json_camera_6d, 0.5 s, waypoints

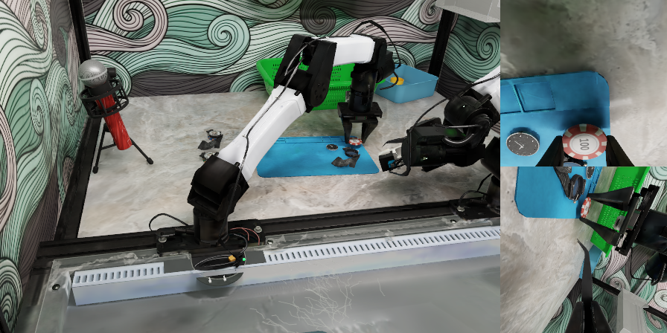R 364 -59 1022, -17 -17 97, -34 -91 -22, 8. L 274 -75 1174, 1 82 57, 100 -1 0, 38. Camera 557, 2 -86 -51
{"right": {"position": [0.364, -0.059, 1.022], "rotation": [-0.925, 0.367, -0.099, -0.339, -0.915, -0.219], "gripper": 0.008}, "left": {"position": [0.274, -0.075, 1.174], "rotation": [-0.002, -0.571, 0.821, 1.000, -0.006, -0.002], "gripper": 0.038}}

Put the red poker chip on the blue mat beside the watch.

{"right": {"position": [0.364, -0.060, 1.022], "rotation": [-0.921, 0.375, -0.100, -0.349, -0.912, -0.214], "gripper": 0.000}, "left": {"position": [0.272, -0.063, 1.180], "rotation": [-0.001, -0.562, 0.827, 1.000, 0.011, 0.008], "gripper": 0.053}}
